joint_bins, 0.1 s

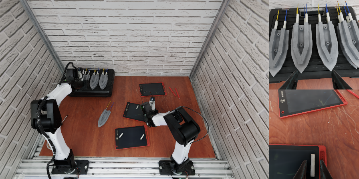R joints 30 102 40 13 30 30, 380 -184 32, 74 -16 -66, -20 -98 2, 22. L joints 3 110 86 -22 4 4, 527 316 151, 68 -4 -73, -5 -100 1, 57. Camera -134 -58 910, 63 0 -78, 0 -100 1

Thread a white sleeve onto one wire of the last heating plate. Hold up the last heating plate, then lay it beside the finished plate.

128 128 128 128 128 128 60 125 118 115 131 128 128 159
